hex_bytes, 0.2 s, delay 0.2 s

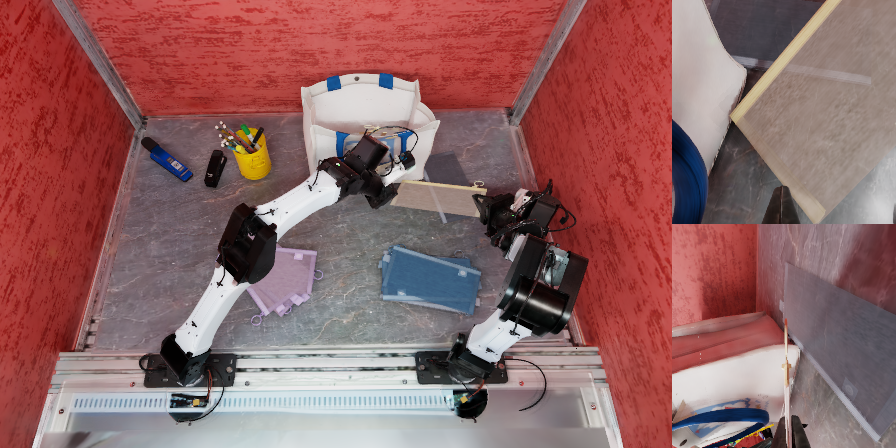R 347 885 537, -38 41 83, 15 91 -38, 3. L 135 896 567, 60 75 28, 41 1 -91, 0. Camera 982, -1 88 47, 100 1 0

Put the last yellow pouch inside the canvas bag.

8017F7802800800800FFF8078007F8800800800FFF
